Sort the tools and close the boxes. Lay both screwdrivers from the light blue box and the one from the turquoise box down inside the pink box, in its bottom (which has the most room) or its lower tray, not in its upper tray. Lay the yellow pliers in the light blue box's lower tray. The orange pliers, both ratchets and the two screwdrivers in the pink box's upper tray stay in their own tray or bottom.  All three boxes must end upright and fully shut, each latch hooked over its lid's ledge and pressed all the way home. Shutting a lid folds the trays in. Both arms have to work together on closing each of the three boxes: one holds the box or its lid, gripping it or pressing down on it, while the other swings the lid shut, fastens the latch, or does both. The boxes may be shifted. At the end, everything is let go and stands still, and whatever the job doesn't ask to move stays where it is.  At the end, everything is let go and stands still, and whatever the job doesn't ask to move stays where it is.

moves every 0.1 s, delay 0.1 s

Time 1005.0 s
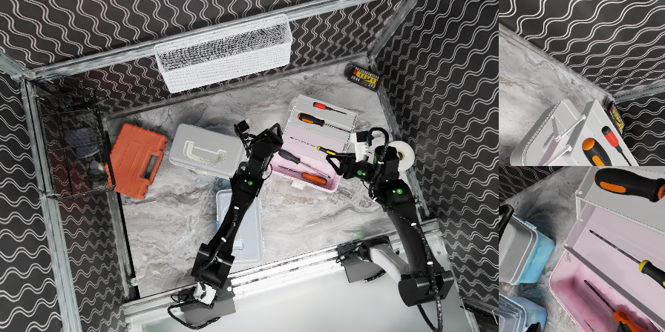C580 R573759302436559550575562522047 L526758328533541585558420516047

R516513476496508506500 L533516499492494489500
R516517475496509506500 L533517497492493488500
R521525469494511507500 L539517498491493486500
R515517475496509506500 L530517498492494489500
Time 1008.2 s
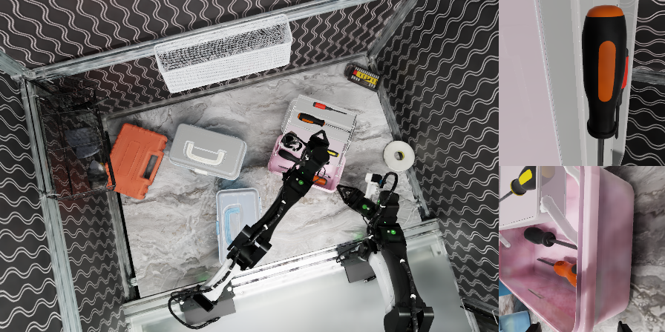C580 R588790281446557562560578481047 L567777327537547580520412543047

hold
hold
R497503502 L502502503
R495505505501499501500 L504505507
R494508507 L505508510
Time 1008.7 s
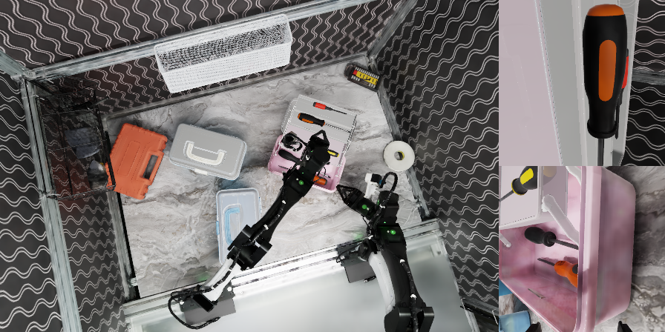C580 R587791281445556562560578482047 L568777327537547580520412543047

R495509510 L505509511
R495505511 L503509511
R495503512 L503507510
R497499510503502500500 L502503507
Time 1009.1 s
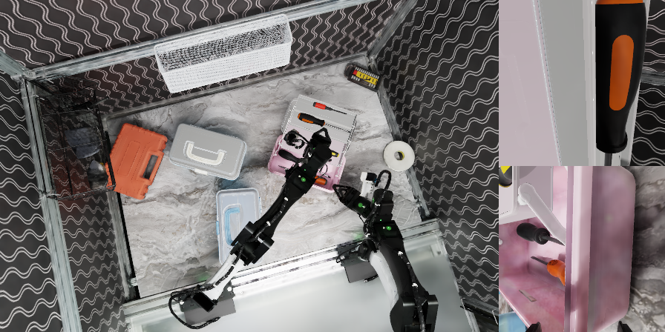C580 R585795282444557560559578481047 L571781331537547580519412543047

R500498507503502500500 L500501503
R501497505502502500495 L499499502499500500495
R502498503501501500495 L498498501500500500495
R501498503501501500493 L499497501500500500493
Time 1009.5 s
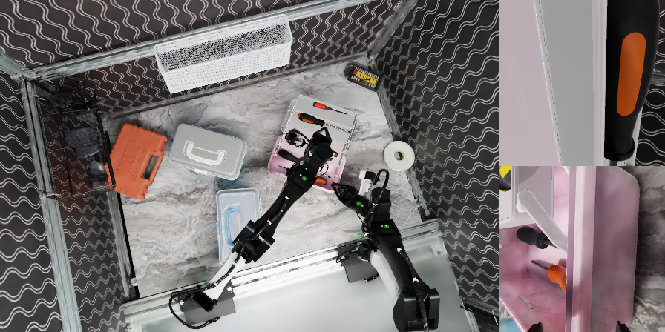C580 R584795283444557561559578481044 L571781331536547580520412543044

R501499502501501500493 L499498501500500500493
R501499502500501500493 L499498501500500500493
R501500501500500500493 L499498502500500500493
R500500500500500500493 L499498502500500500493
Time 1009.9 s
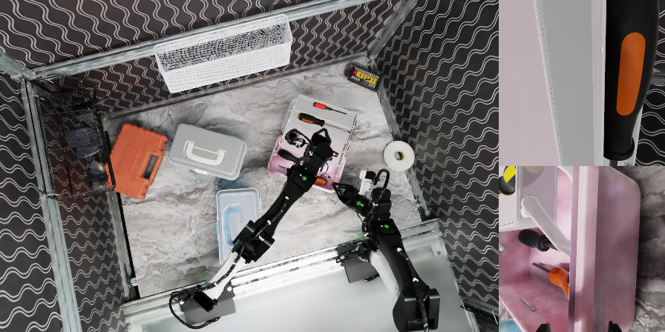C580 R584795284445556562559578481035 L571781331536548580520412543035

R500500500500500500493 L499499501500500500493
R500500500500500500493 L498502501500500500493
R500500500500500500493 L499501501500500500493
R500500500500500500493 L499500501501500499493
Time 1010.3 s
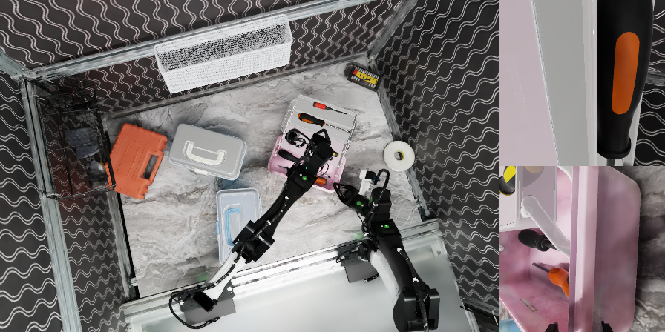C580 R584795284445556562559578481025 L571781331536548580520412544025

R500500500500500500493 L499499502501500499493
R500500500500500500493 L500498502501500499493
R500500500500500500493 L500498502501500499493
R500501499499500500493 L500498502501500499495
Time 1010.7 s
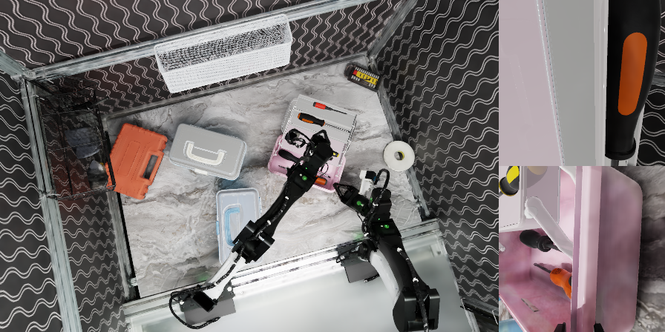C580 R584794284445556562559579482016 L571782331536548580520413544020

R501501499499500500495 L500497502501501499495
R501501499499500499495 L500498502501501500506
R500501499499499499506 L499493498
L497488495
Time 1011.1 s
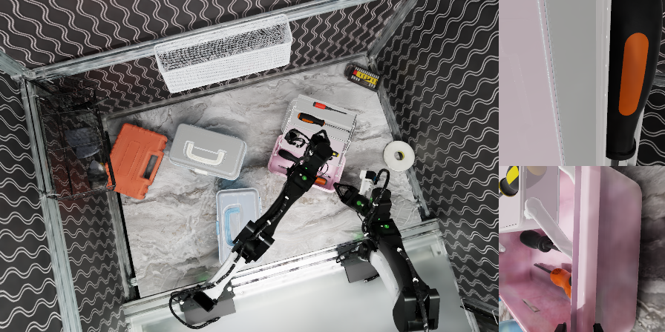C580 R584794284445556562559579481016 L571782331536548580520412544020

L495483489
L493478481
L490473471
L490470466
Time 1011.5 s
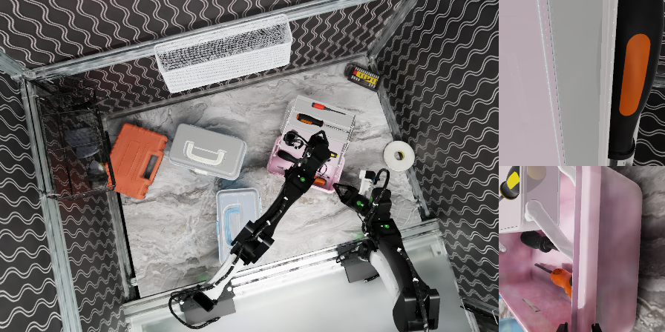C580 R584794284444556561559579482014 L569781330537547581517412543020

L490472459
R502501501500502499506 L490475456501502503500
R503501502 L490481453501502503500
R503502502 L491489455500501504500
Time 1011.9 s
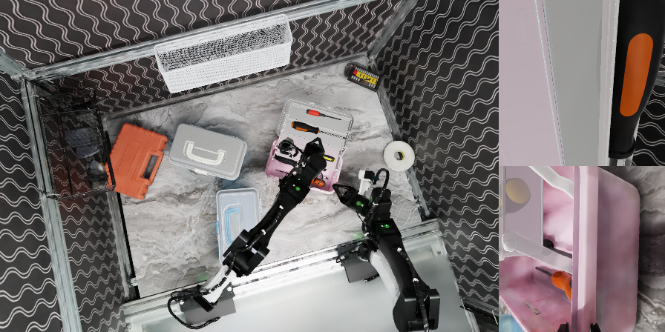C580 R583794283442555560559579483013 L564775320537546581516411543020

R504503502500503499500 L494495464500501504500
R504502502 L495500469499501505500
R504501502 L495502471499501505500
R503502502 L495504471498502505500
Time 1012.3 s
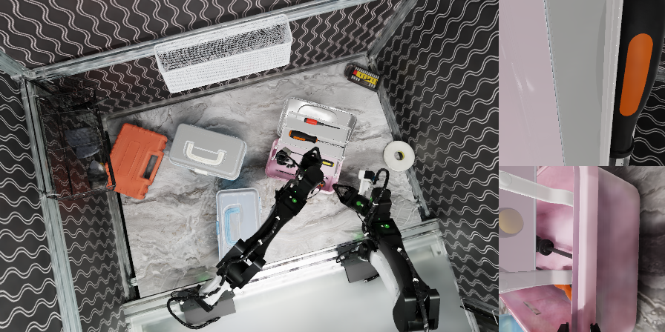C580 R583794283442555560559579483013 L562773312537544582514410541020

R503502501 L495505473497502506500
R503502501 L496506476497502506500
R503501501 L497507477497502506500
R502502501 L496508477496502507500
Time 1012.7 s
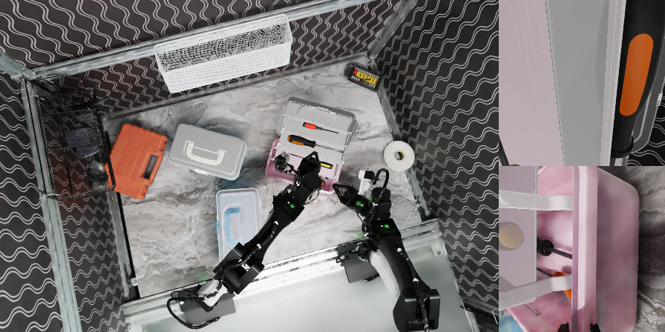C580 R583794283443556560559579483013 L561773308538542582514410540020

R502502501 L496509477496501507500
R502502501 L496510476496501507500
R502501501 L496510478496501507500
R502501501 L497509480496501507500
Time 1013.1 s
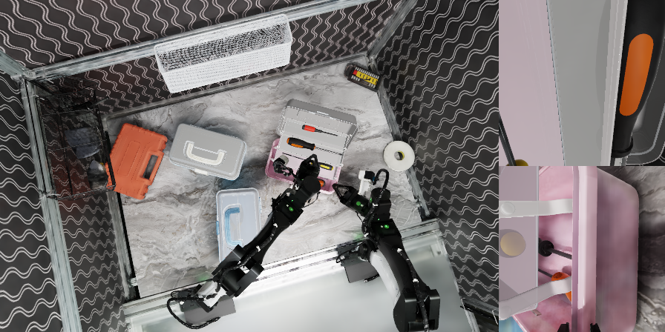C580 R583794283443555561558579483013 L560774306538542583513409540020

R502501501 L498509483496502507500
R502501501 L498508484496502507500
R502501501 L498508484495502507500
R502501501 L498508484495502507500
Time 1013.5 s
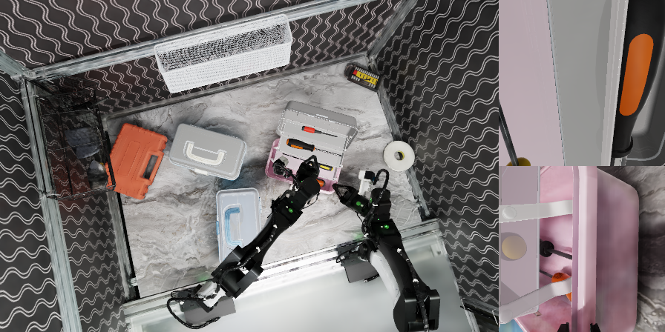C580 R583794283443555561558579483013 L560774305538542583513409540020

R502501501 L498508485496502507500
R502501501 L499508487496501507500
L500507490497501506500
L500506494498501505500
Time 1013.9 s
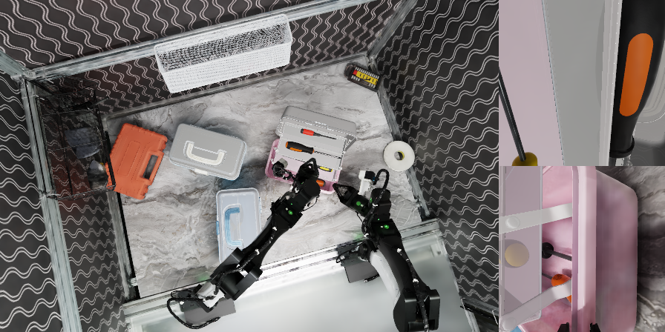C580 R583794284443555561559579483013 L559774303537544582515410542020

L501505496499501504500
L501504498499502503500
L501503500
R499501498 L501502501
